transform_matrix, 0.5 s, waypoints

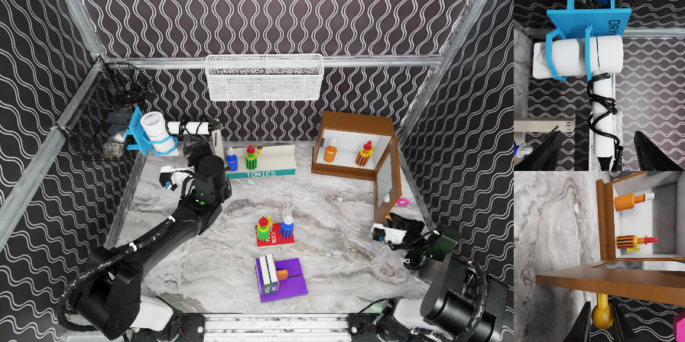R 309 -390 93, 92 17 -36, 38 -12 92, 20. L 407 242 331, 86 51 0, 0 0 100, 74. Camera -122 51 888, 62 1 -78, 0 -100 -1
right matrix: -0.112 0.382 0.918 0.309 0.978 -0.122 0.170 -0.390 0.177 0.916 -0.359 0.093; gripper: 0.020
left matrix: -0.513 0.003 0.859 0.407 0.859 -0.003 0.513 0.242 0.004 1.000 -0.001 0.331; gripper: 0.074

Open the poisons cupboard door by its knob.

right matrix: -0.088 0.413 0.907 0.307 0.993 -0.038 0.113 -0.421 0.081 0.910 -0.407 0.087; gripper: 0.014
left matrix: -0.512 0.010 0.859 0.407 0.859 -0.002 0.512 0.243 0.007 1.000 -0.008 0.331
